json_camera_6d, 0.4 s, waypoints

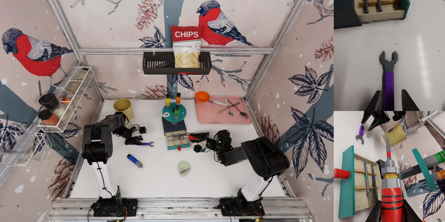R 146 153 899, -84 -24 49, 11 -95 -29, 26. L -160 188 951, 65 52 56, -2 74 -67, 27. Camera 885, 0 -65 -76
{"right": {"position": [0.146, 0.153, 0.899], "rotation": [-0.539, 0.192, -0.820, 0.106, -0.950, -0.292], "gripper": 0.026}, "left": {"position": [-0.160, 0.188, 0.951], "rotation": [0.763, -0.421, -0.490, -0.022, 0.741, -0.671], "gripper": 0.027}}

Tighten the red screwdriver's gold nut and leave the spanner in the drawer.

{"right": {"position": [0.146, 0.153, 0.899], "rotation": [-0.539, 0.192, -0.820, 0.106, -0.950, -0.292], "gripper": 0.000}, "left": {"position": [-0.162, 0.205, 0.972], "rotation": [0.766, -0.409, -0.495, -0.026, 0.751, -0.660], "gripper": 0.026}}
